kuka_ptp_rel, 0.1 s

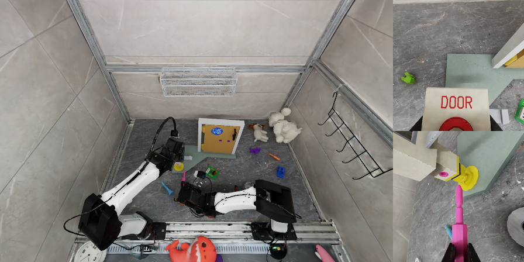R joints 79 108 57 11 39 84, 198 125 95, 74 45 -50, -5 -70 -71, 14. L joints -31 75 57 -30 -19 -18, 336 167 193, 71 -5 -70, -8 -100 -1, 50. Camera -120 63 901, 64 0 -77, 0 -100 0

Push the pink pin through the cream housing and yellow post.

R: GRIP(0.0)
L: PTP_REL {A1 0.00, A2 0.04, A3 -0.28, A4 0.32, A5 0.00, A6 0.00}
L: GRIP(7.4)
